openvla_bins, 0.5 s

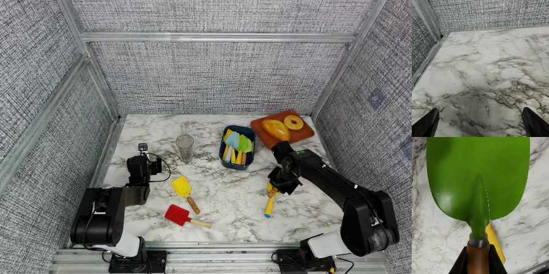R 293 211 856, -2 57 82, 70 60 -40, 21. L -269 96 936, -15 -43 89, 99 -1 16, 91. Camera 883, 1 -63 -78

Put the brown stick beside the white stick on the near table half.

153 161 114 129 139 141 0 128 128 128 128 128 128 255
